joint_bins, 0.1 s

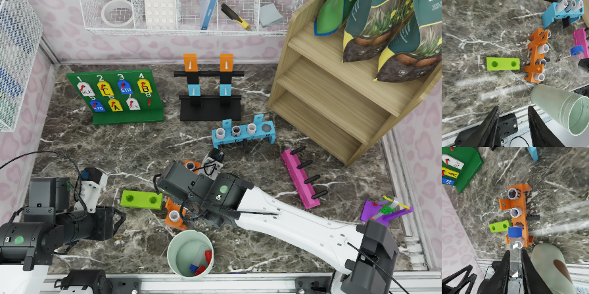R joints 63 102 90 -52 9 86, 216 72 169, 31 32 -90, -35 -84 -42, 18. L joints 0 47 49 -72 20 0, 163 246 170, 32 -34 -88, -12 -94 32, 42. Camera 21 -1 896, 40 -1 -91, 0 -100 1

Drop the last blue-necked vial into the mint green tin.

141 122 124 126 136 135 0 128 128 128 128 128 128 113
